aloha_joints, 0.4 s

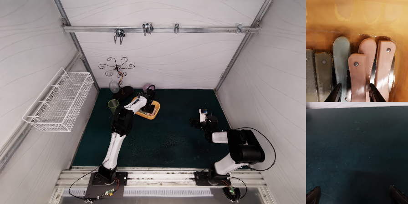R joints -2 92 25 37 -11 1, 386 -284 60, 85 17 -50, 14 -99 -10, 94. L joints -25 137 115 -52 -2 -5, 480 86 27, 25 -9 -96, -33 -94 0, 40. Camera -121 56 872, 64 -1 -77, 0 -100 1
[-0.438, 2.398, 2.008, -0.912, -0.029, -0.095, 0.43, -0.028, 1.613, 0.432, 0.651, -0.200, 0.011, 1.00]

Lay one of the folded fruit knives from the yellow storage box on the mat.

[-0.437, 2.404, 2.009, -0.917, -0.027, -0.092, 0.24, -0.028, 1.613, 0.432, 0.651, -0.200, 0.011, 1.00]
